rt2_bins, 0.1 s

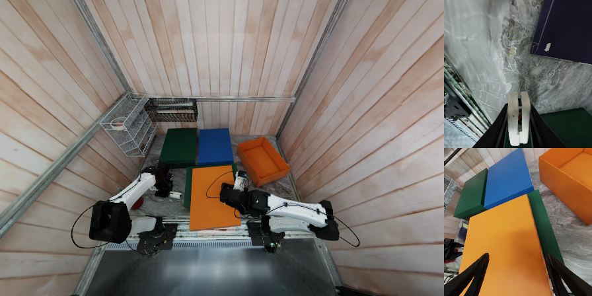R 170 -102 206, 74 23 -64, -5 -92 -39, 90. L 190 279 61, -2 -1 -100, 98 -21 -2, 27. Camera -118 -50 874, 64 -1 -77, -1 -100 0

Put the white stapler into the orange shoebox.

0 128 128 128 128 128 128 4 128 128 128 128 128 128 201
